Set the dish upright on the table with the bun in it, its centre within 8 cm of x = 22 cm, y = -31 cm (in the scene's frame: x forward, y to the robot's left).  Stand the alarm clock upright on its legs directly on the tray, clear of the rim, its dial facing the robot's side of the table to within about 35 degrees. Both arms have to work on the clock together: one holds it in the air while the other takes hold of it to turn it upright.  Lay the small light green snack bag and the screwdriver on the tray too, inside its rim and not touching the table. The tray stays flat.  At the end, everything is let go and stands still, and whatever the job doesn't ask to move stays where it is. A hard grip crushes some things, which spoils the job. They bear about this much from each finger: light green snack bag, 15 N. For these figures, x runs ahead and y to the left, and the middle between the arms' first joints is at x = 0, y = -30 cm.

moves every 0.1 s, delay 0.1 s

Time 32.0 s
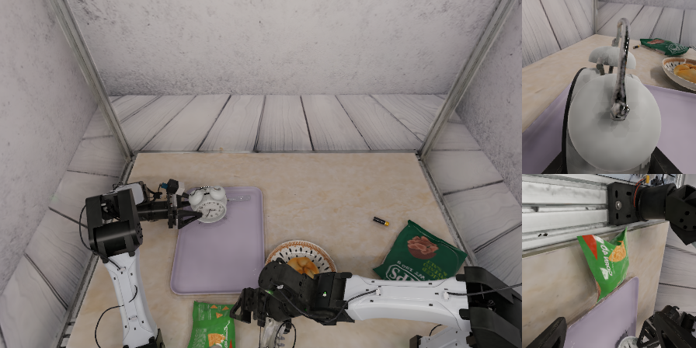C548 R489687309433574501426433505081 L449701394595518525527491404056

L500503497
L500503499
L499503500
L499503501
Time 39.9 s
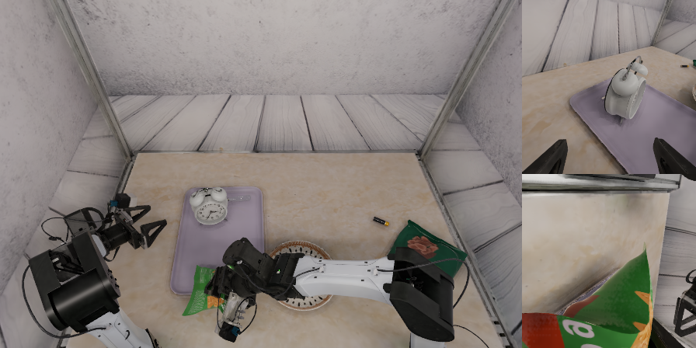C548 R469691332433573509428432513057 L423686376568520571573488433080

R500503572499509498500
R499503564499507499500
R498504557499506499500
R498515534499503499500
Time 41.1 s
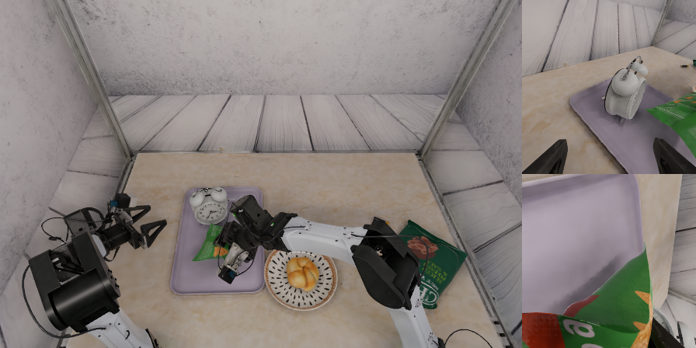C548 R470697360436575517429433523057 L423686376568520571573488433080

R498504499
R498502499
hold
hold
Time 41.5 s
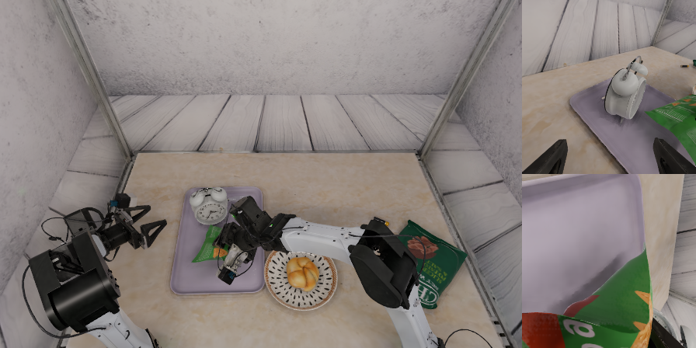C548 R470699360436575516429434523057 L423686376568520571573488433080

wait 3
R500508500
R500516500
R501520500
R501521499
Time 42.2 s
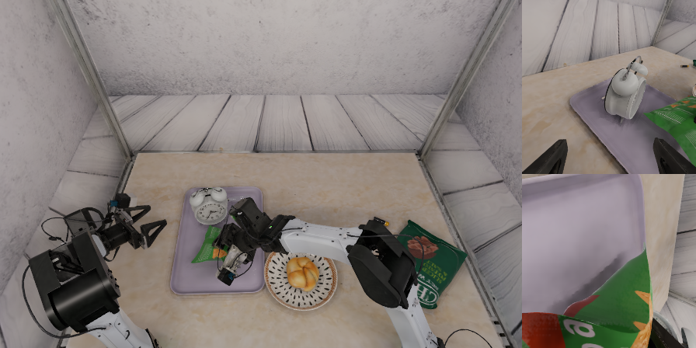C548 R469702360436575516429434523057 L423686376568520571573488433080

R501512500
R499504501
hold
hold
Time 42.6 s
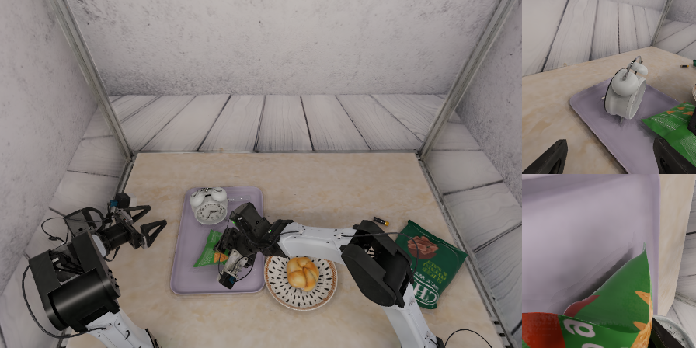C548 R469705360436575516429434523057 L423686376568520571573488433080

R501500500500500500526
R501501499500500500526
R502501499500500500514
R502502499
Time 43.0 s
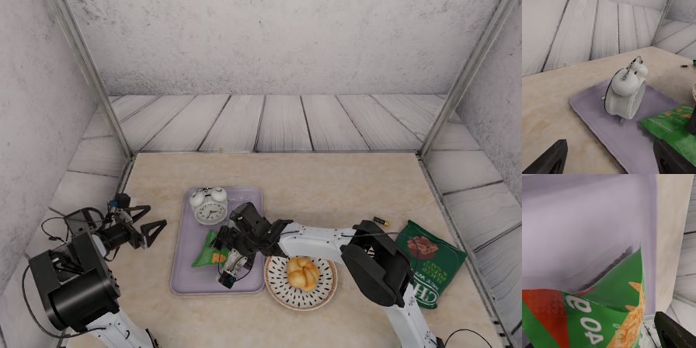C548 R469705360435574516429433523082 L423686376568520571573488433080

hold
hold
R506490499
R513481497
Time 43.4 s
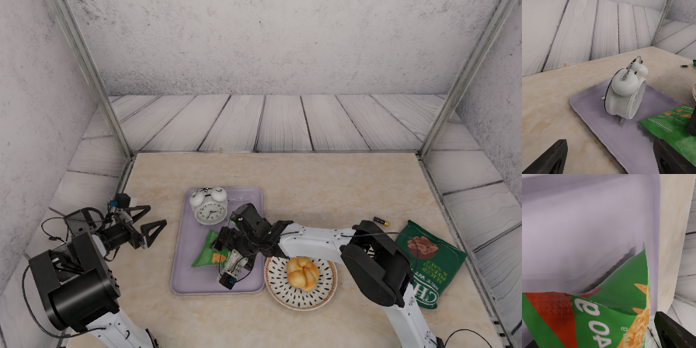C548 R470706359435575516429434523082 L423686376568520571573488433080

R522471495
R529460493
R533450493
R537447494
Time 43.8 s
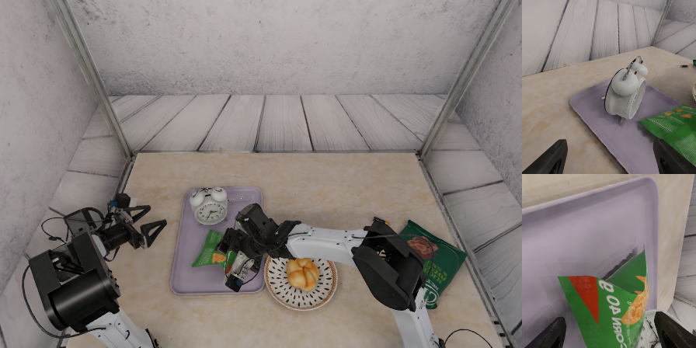C548 R476699356435575515429434522082 L423686376568520571573488433080

R539448493
R540450491
R534459491
R529469491498500498500
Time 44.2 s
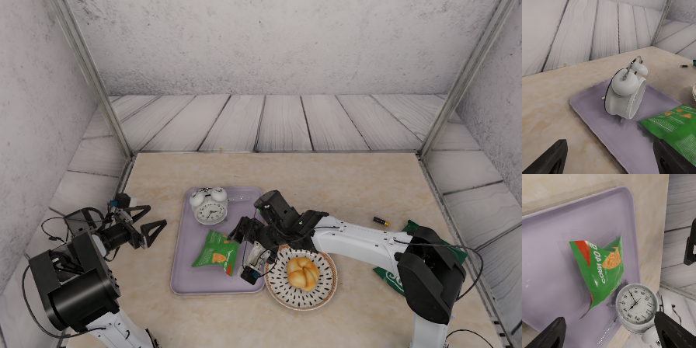C548 R486682355433572517431431521082 L423686376568520571573488433080

R520484493498500497500
R514493495498500497500
R510496497
R507494499
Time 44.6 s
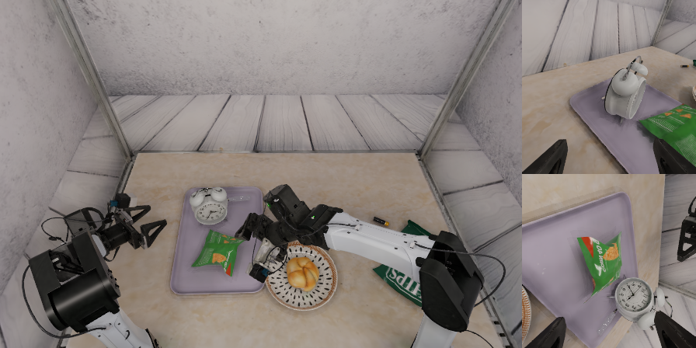C548 R489680353435574516429433522082 L423686376568520571573488433080

R506493500
R506492500
R505492500
R503492500
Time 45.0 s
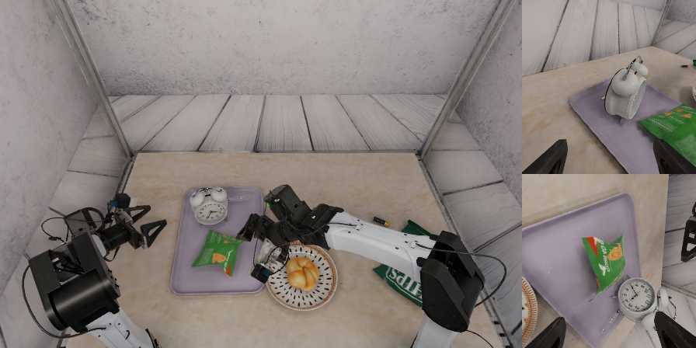C548 R491680353436575515428434522082 L423686376568520571573488433080

R501495500
hold
hold
hold
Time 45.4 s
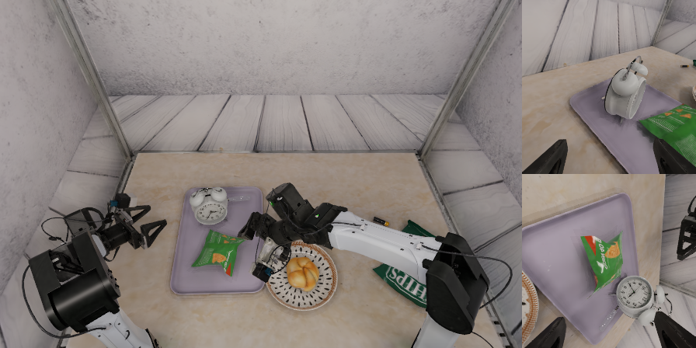C548 R491678353435575516429433522082 L423686376568520571573488433080

hold
hold
hold
hold
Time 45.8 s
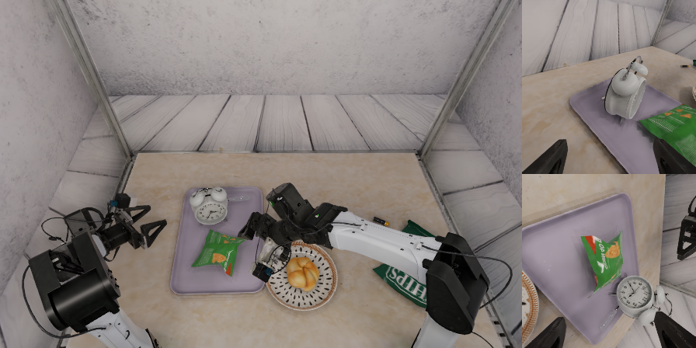C548 R491678353435575516429433522082 L423686376568520571573488433080

hold
hold
hold
hold
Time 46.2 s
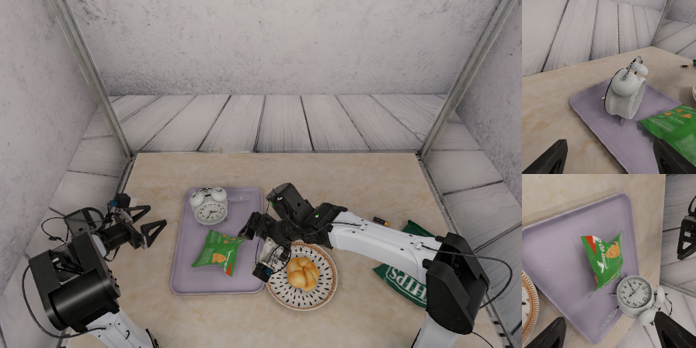C548 R491678353435575516429433522082 L423686376568520571573488433080

hold
hold
hold
hold
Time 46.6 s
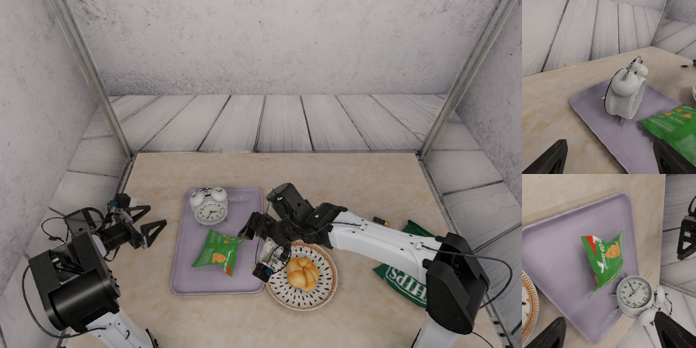C548 R491678353435575516429433522082 L423686376568520571573488433080

done
